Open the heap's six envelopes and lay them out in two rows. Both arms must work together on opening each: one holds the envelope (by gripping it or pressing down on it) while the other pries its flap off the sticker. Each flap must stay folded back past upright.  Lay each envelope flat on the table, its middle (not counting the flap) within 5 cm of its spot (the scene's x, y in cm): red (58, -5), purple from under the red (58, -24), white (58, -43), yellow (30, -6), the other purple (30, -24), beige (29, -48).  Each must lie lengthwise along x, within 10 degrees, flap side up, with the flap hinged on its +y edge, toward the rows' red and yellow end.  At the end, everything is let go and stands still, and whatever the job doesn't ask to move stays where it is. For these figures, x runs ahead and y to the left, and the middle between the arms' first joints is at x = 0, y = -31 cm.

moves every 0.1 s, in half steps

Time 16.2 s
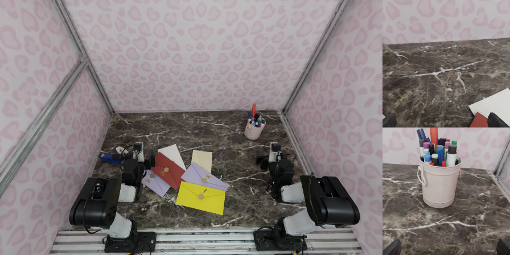C551 R593699372500522598599485503091 L438699376501522598600507498091

R477502498487492506460
R454504499474484512460
R428502499469480518469
R407506500464476521489
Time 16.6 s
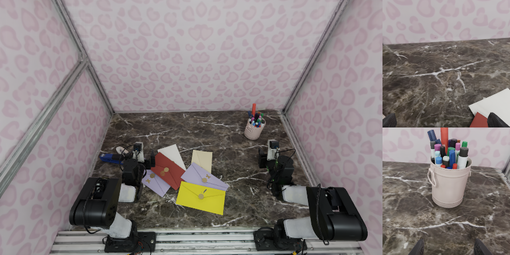C551 R587695372493528596599488510045 L438699376501522598600507498091

R415528493460480519494
R418540486455482519500
R416534485457482518500
R423520488464484518500
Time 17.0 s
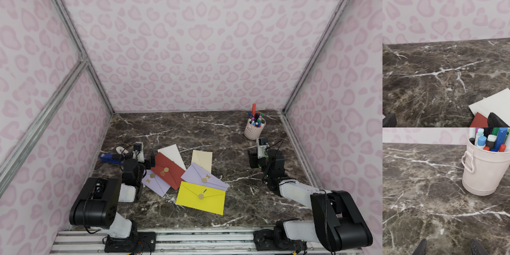C551 R574699372480544588597499522042 L438699376501522598600507498091

R420512490467484519500
R417510489465484520500
R421508492469484518500
R417514489464484518500
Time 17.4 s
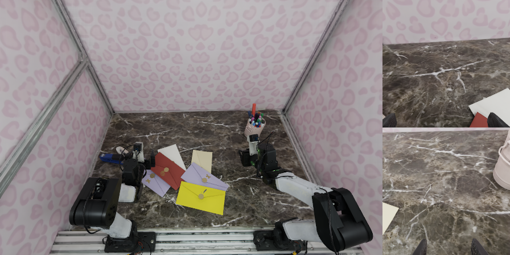C551 R562699372469553579595510530042 L438699376501522598600507498091

R415522486461482518500
R420520487463484517500
R418516486463482517500
R412514485461482518500
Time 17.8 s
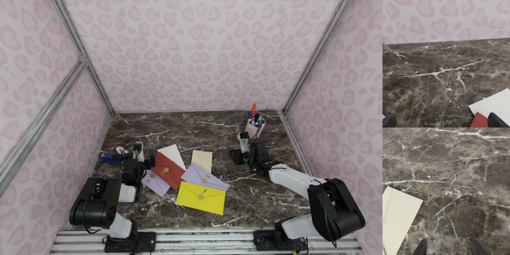C551 R551701372459562567591521536042 L438699376501522598600507498091

R416512485466484517500
R413512483464482518500
R412514481461482518500
R418512484466482517500
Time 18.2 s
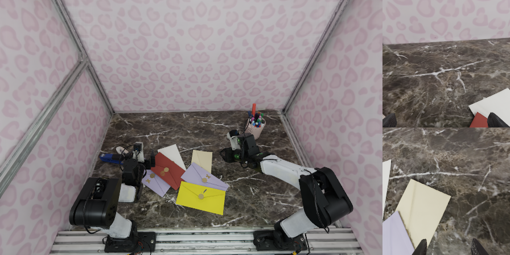C551 R538702372449567553585534539042 L438699376501522598600507498091

R414512481466482517500
R412512478461480518500
R419510481465482516500
R413508480463480517500 L517504486493490500478
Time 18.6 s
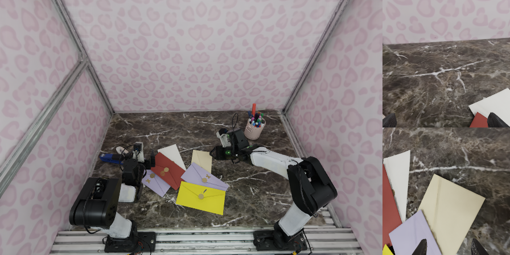C551 R526703372440570539579546541042 L438700376500522597600507498086

R411512476461480518500 L532506472486480500478
R417512478465482516500 L536504467483478499488
R420512475465482516500 L530510457482470497500
R425510472465482516500 L528524451478462500500
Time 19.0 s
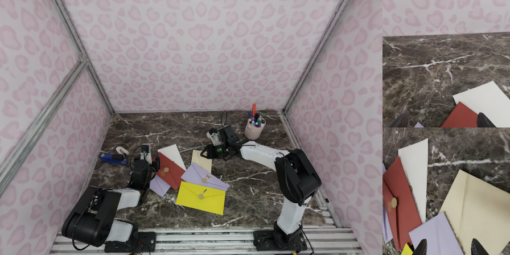C551 R514705371432570524572557540042 L448700371496529596600507502070

R418508476463480517500 L538528445476460499500
R439506475470484512500 L516514461484466501500
R439508472470484512500 L507508462487462499500
R437510472467484512500 L512512456486460500500
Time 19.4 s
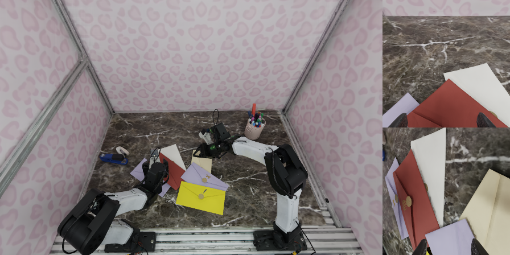C551 R505706371427567511566565538042 L456704364486539591599508512070

R423510476465480516500 L539516446484462501500
R439510475472484511500 L520510461488466500500
R442512469469484511500 L510524456486462504500
R437510469467482512500 L509532447483460506500
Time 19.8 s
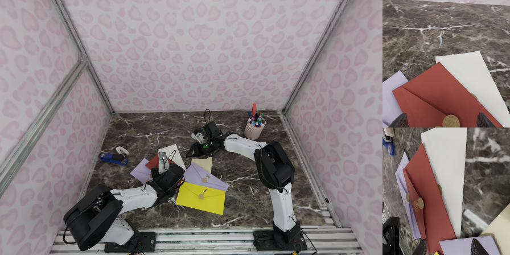C551 R495708371423563499559573535042 L464707358476546585597508523070

R428508477465482513500 L530530443483464506500
R444512472469484511500 L515520453489470505500
R455512467469486508500 L495518456490470506500
R461510468471486507500 L488516460491472508500
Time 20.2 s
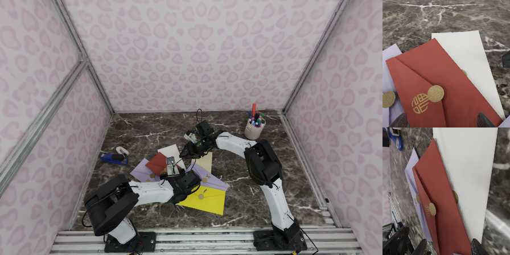C551 R488709371420559489554578531042 L471711352469553579595509531070

R459506474474488507500 L497512466494476509500
R464508473475488506500 L502508470495480508500
R472508471477490505500 L495504474497482509500
R475508473479490504500 L493502478497486509500
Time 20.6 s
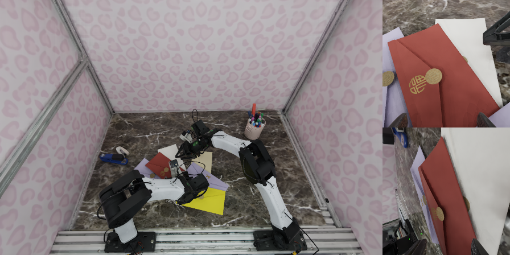C551 R482710371419555482549582528042 L475714348462557573591510540070

R478506476481492503500 L493500481497488509500
R478506476483492504500 L495500482497490509500
R478508476483492504500 L498502482495492508500
R479508475483492504500 L501502483495492508500
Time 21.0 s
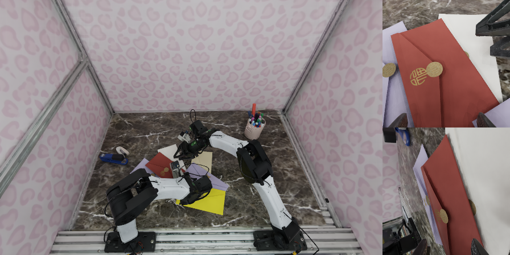C551 R480711371418553479548584526042 L476715346459557571589510544070

R483506478483492504500 L496500486495494508500
R489506479484494501500 L492498488497496509500
R491504479487494501500 L489496490497498509500
R493504478488494500500 L490496492497500509500
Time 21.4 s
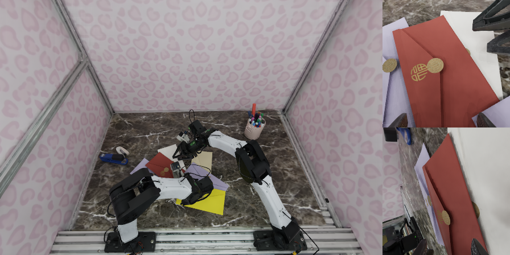C551 R479711371418552477547585525042 L476715345457558569588510546070

R494506480488494500500 L491496494497500509500
R494506480488494500500 L491496494497500509500
R494504483491496501500 L492496495498500508500
R496504486494498499500 L495498496499500506500
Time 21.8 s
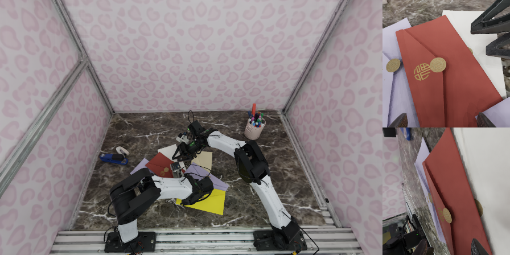C551 R478711369418551474546586523042 L476715344456558569588513545070

R497500492 L496498498
hold
hold
hold
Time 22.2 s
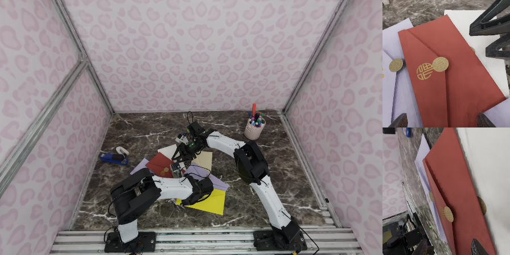C551 R478711368419551472546586522042 L475715344455558568588515545070

hold
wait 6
R487502484500498500500 L487506484
R474504471 L477510467
R469506463 L470514460
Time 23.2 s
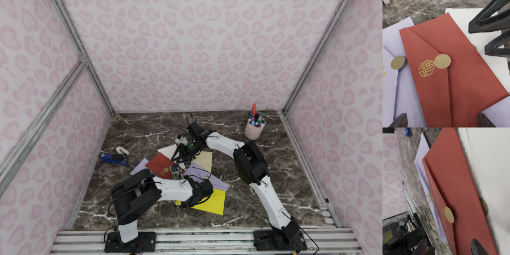C551 R476713366419551471546586521042 L474717342455557569588516545070

R472514468 L474518471
R479514485 L484516486
R488512503507502503500 L491518494501496494500
R494514509507504503500 L492522495
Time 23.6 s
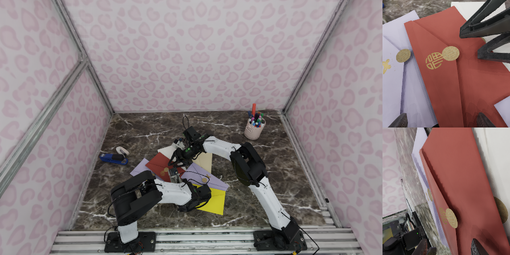C551 R473715362419550470546587521042 L473718339455557569588515545070

R496520505504502500500 L492524495
R497524502 L488528493
R495526503 L488526493
R494532502 L488526493
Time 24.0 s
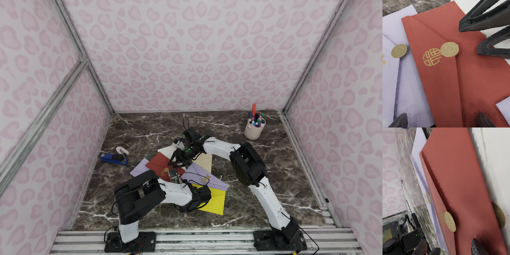C551 R473716362418549471545587522042 L473721340455557569588514546070

R496532500 L490522495
R497526499 L488518493
R497522499 L487518491
R499522498 L488518489494498502500
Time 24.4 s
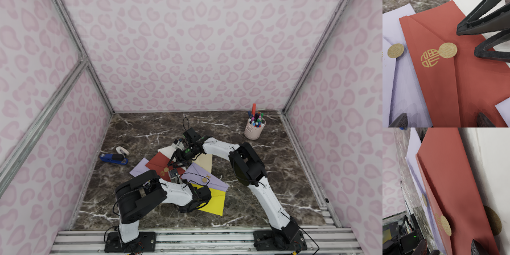C551 R472717363418549471544587522042 L473721340456555570588512546070

R499522498 L488518489492498503500
R499520498 L488518489492498503500
R501518497 L488518489492500503500
R501518497 L488516489491500504500
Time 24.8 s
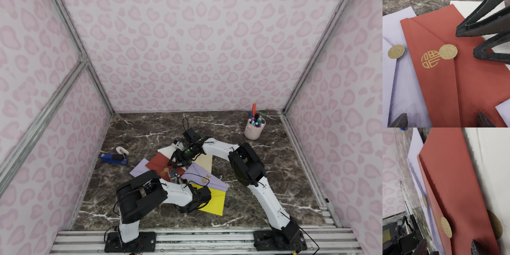C551 R472718363418549471544587523042 L473722340456554571588511547070

R502518496 L488516489489500502500
R503516498 L490514488488500503500
R504516495 L491514487489500505500
R504514495 L491512487489500505500
R504514495 L492512488489500505500
R504514495 L491512489489500505500
R504514495 L491512489489500505500
R504514495 L492512488489500505500
R504514495 L492512488489500505500
R504512495 L492512488489500505500
R502512496 L492512488489500505500
R504512495 L492512488489500505500
R502512496 L492512488489500505500
R502512496 L492512488489500505500
R496502493 L492510488489500505500
R487490491 L492510488489500505500
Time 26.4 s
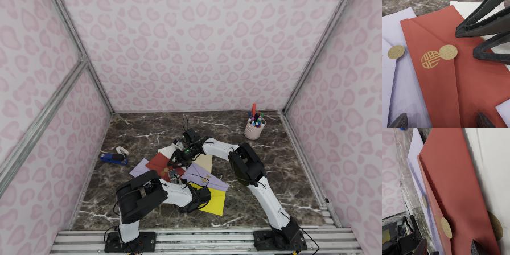C551 R472718363418549471544587523041 L473722340456554572588510546070

R475492487 L492510488489500505500
R464494485 L492510488489500505500
R460494483 L492510488491500504500
R463494486 L492510488491500504500
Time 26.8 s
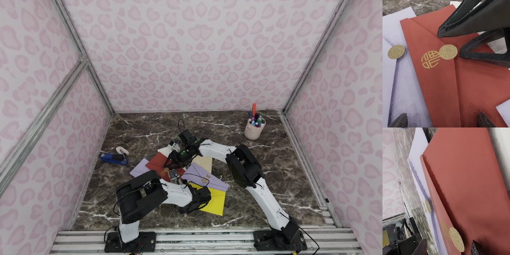C551 R467718361418550471545586524041 L473722340456554572588511546070

R466492491 L492510488489500502500
R467490493 L492510488491500504500
R470488493 L492510488491500504500
R470484491 L494510490491500504500
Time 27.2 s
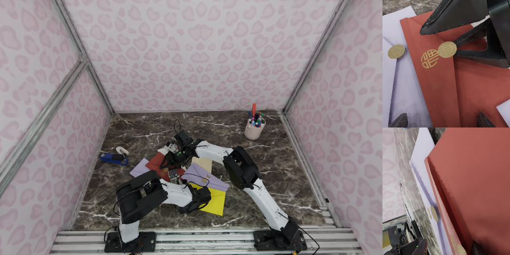C551 R462718359419551472546586523041 L473722340456554572588511546070

R469480489 L492508491491500504500
R467474486 L494510490491500504500
R468468483 L494510490491500504500
R475464483 L494510490491500504500
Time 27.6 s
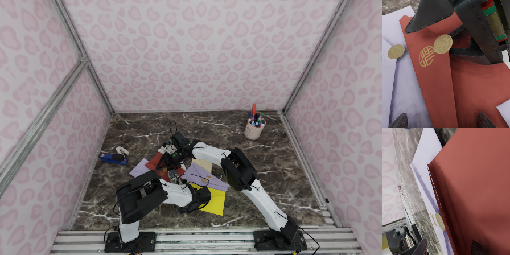C551 R458717358419552473547585523041 L473722340456554572588511546070

R480462487 L494508490489500502500
R487464491 L494508490491500504500
R488458493499500506500 L494508490491500504500
R487454491497498507500 L494508490491500504500
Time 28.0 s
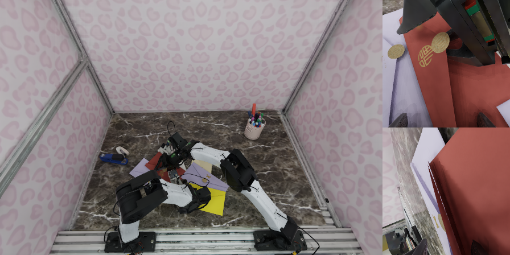C551 R456717357420554473549584523041 L473722340456554571588511546070

R486450490498498508500 L494508490491500504500
R484444486498498508500 L494508490491500504500
R484444486499496510500 L494508490491500504500
R488444489501496509500 L494508490491500504500
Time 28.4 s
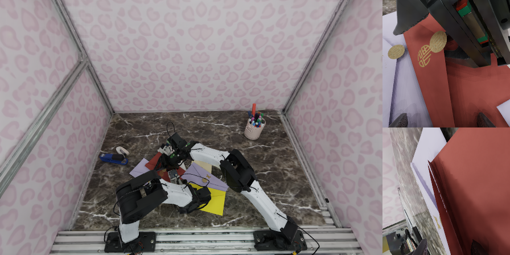C551 R455717356420554473550584522041 L473722340455554571588511546070

R489444490501496509500 L494508490491500504500
R491444494501496509500 L494508490491500504500
R491444494499496510500 L494508490491500504500
R491444494499496510500 L494508490491500504500
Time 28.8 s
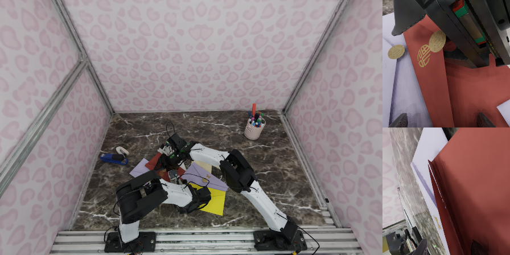C551 R455717356420554473550584522041 L473722340455554571588511546070

R491444494499496510500 L494508490491500504500
R492446495501496509500 L494508490491500504500
R494448499502498511500 L494508490491500504500
R493452504502498511500 L494508490492500503500
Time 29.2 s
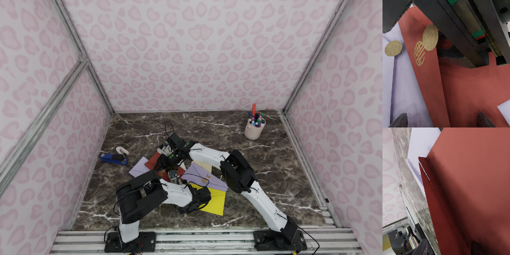C551 R455715354421554471550584521041 L473722340455555571588511546070

R495462508504500509500 L493506493492500503500
R497476509503500508500 L493506493492500503500
R498484511504500507500 L493506493492500503500
R498488511503500505500 L493506493492500503500
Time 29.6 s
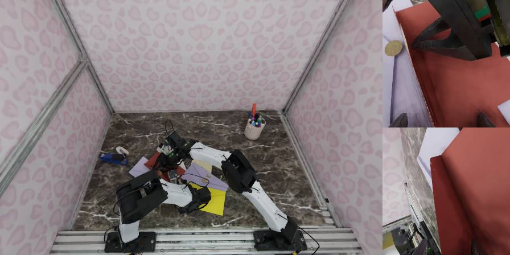C551 R454712353420552471548585521041 L473722340455555571588512546070

R498492511 L493506493492500503500
R499494510 L493506493492500503500
R498496508 L493506493492500503500
R499498506 L493506493492500503500
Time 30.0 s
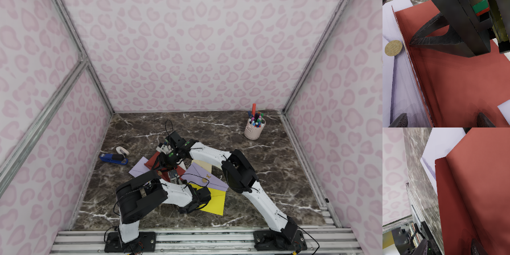C551 R454711354419551471547586521041 L473722340455555571588512546070

R500498504 L493506493492500503500
L493506493492500503500
L496506493492500503500
L493506493492500503500
L493506493492500503500
L493506493492500503500
L493506493492500503500
L493506493492500503500
L493506493492500503500
L494506494492500503500
L494506494492500503500
R520490513 L495488492488488496500
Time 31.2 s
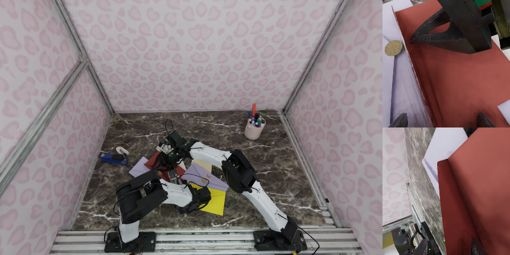C551 R454710354419551471546586522041 L473722340455555571588512546070

R540476529 L495472492482476490500
R561472544499504503500 L483470496478466484492
R574470552499506506500 L474468505481462481492
R565478539499506506500 L473468510492468484500
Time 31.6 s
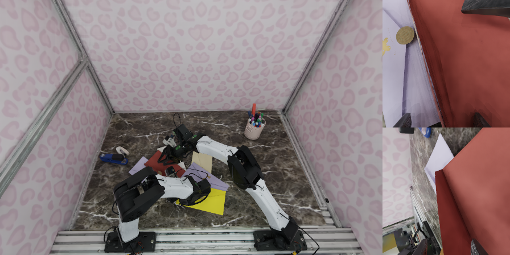C551 R463705363417549475545587522041 L470722338449568553581516557062

R565482523496504505500 L473470517496468483482
R561482510493504504500 L477472524501468483482
R553480501493502504500 L483472530504470483490
R548460500495504508500 L491472527505468482460
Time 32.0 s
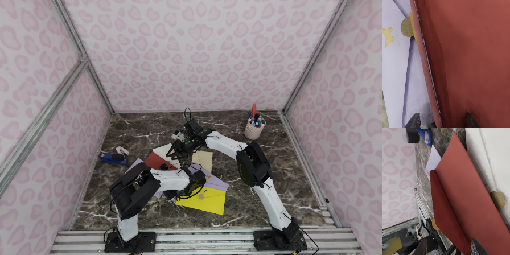C551 R473701367415547478544588519041 L466722337447576537572518567034

R548446505495504508500 L500472526505466482460
R544450502494504506500 L506470527508470483476
R527472497493502504500 L514468534516480487500
R513500487491500501500 L513470535521488491500
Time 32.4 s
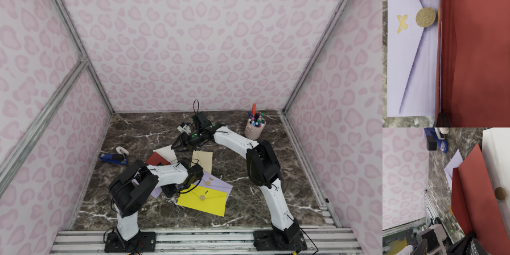C551 R478690371411543482539590520041 L465722336447581524564520574001

R506524480488498496500 L510472534523492495500
R503530482488498496500 L511472536524494497500
R502526484491498497500 L510472538524494497499
R502526484491500497500 L510472538524494497499
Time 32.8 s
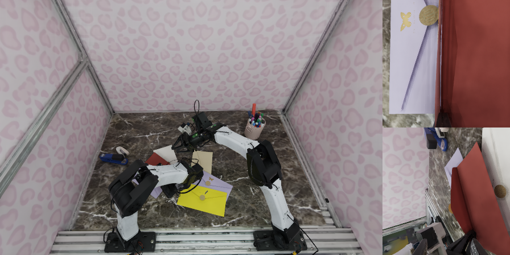C551 R479691370411542481539590518041 L465722336447582523563519576001

R501524487491500497500 L499468546524496497499
R499516491493500497500 L485466550521500499499
R495504496 L470466553517502501499
R496502498 L465462556517506501499
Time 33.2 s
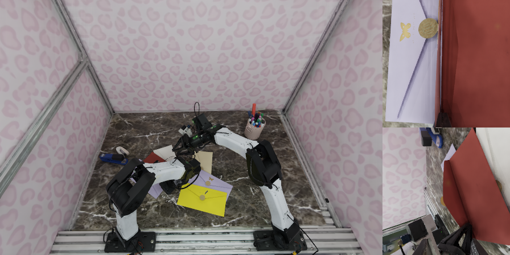C551 R480693369412543480540590516041 L463721339448582523559516579001

R496502498 L474458548529508493499
R496502498 L479454537540508484499
R496504498 L493432533546508480499
L505410542548506479499
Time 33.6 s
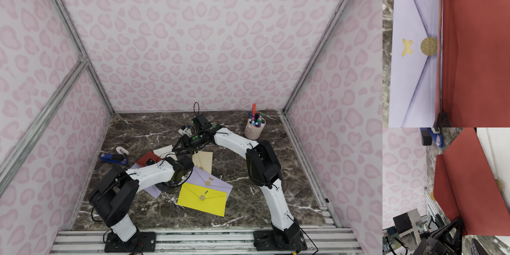C551 R479693368412543480541590515041 L460714342456584533560500580001

L513408546546504482499
L517410549538504490499
L524408556533502493499
L525410558532502494499
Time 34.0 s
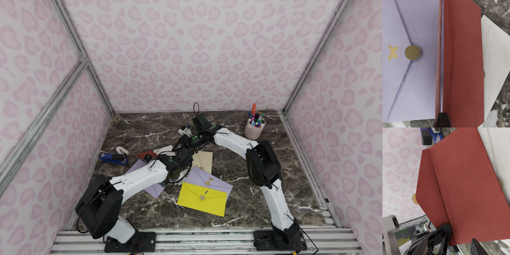C551 R479693368412543480540590515041 L463704347465583544560484579001

L524412556525502498499
L516422547518502503499
L515428545516502506499
L508446538513502509499
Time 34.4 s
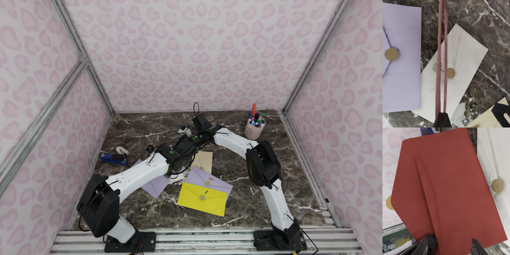C551 R479693368412543480540590516041 L468694353468582549559477577001

L497456525509502511499
L493456519509502511499
R501504502 L492454517511502510499
R501504502 L493454519513502509499
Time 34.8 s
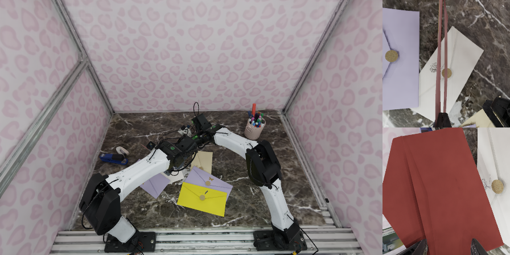C551 R479693369412543480540590516041 L469690354467582548559478578001

L492458517513502509499
L493458519513502509499
L493458519512502507499
L494458520513500506499
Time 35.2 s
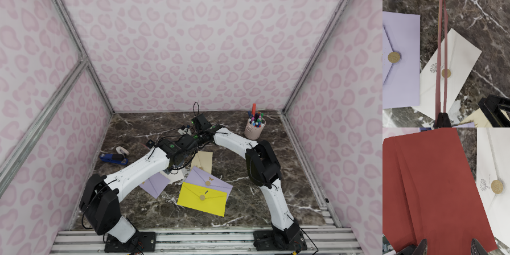C551 R479693369412543480540590515041 L469687354467582547560479577001

L493466519513500506499
L493474519513500506499
L493478519513500506499
L494478520513500506499
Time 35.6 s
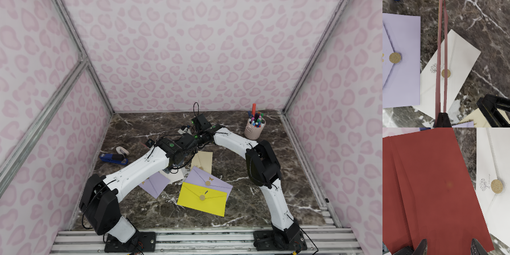C551 R479693369412543480541590515041 L468686354467582547560479578001

L494478520513500506499
L494478520513500506499
L496480519513502506499
L498484516509502503499
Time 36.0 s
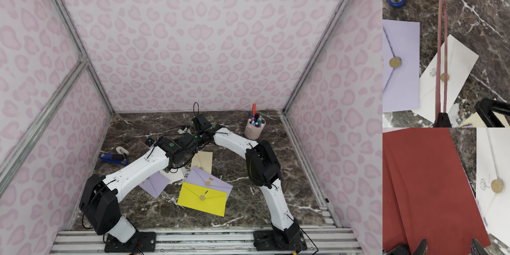C551 R479693368412543480541590515041 L468685355465579549560479577001

L499488510508502502499
L502492506
L502494503
hold
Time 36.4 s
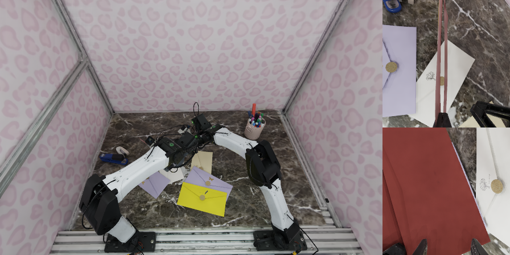C551 R479693368412543480541590515041 L467684356464578552561477576001

hold
L501498497
L501498497
L501498497
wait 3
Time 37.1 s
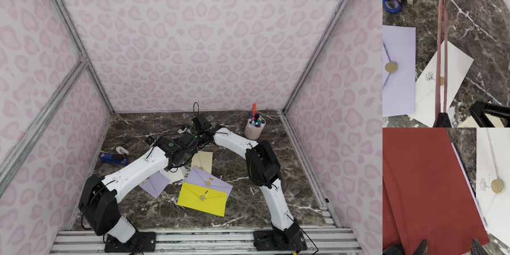C551 R479693368412543480541590515041 L467683356465577552561476576001

L501502497
L501504497
L501502497
R497498514500514500500 L494504520499514498499
R495496529500528500500 L487504542501530494499
R493496548500538500500 L478506566502538492499
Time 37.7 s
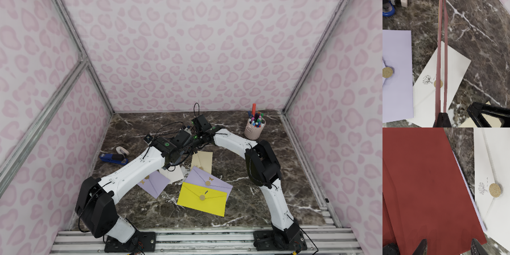C551 R479695370411543484542590512041 L465683360469578555565475572001

R493484559502542499500 L482506583502544492499
R490464561507538503500 L498506582502544492499
R490470561508540502500 L505512585503548493499
R491482563507542503500 L503514586502550492499
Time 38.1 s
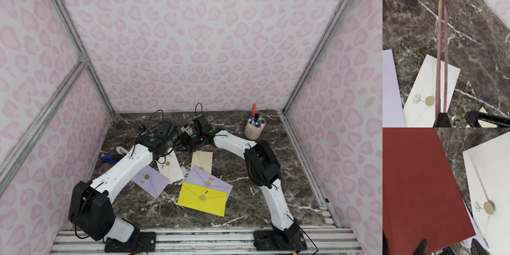C551 R477696378410544498544590505041 L460682371481578560575472560001

R494490556506538501500 L503516582501546494499
R496492538503528501500 L503518586500548493499
R498494523503520501500 L507518593502550492499
R499496513503512501500 L506508591505546490499
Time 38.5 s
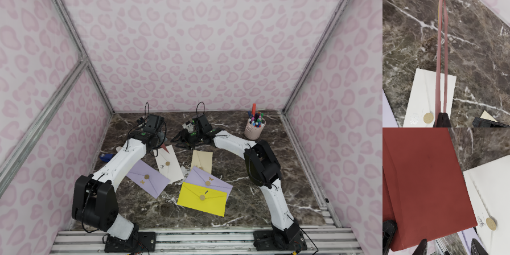C551 R477695383411544509544590502041 L455686382493579560584472547001

R499498506502510499500 L506500598510546489499
R499498503500508500500 L507498600511550488499
R501498502500508500500 L507500593511546488499
R500496500 L503506593510546489499
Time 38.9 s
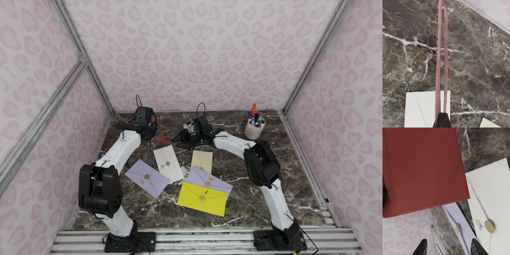C551 R477696384411544511545590500041 L452686393505579562589468533001

R497490499 L504508595509548487499
R497482499 L505506589510544489499
R497480499 L501516587509546487499
R500482500 L502524584509548487499
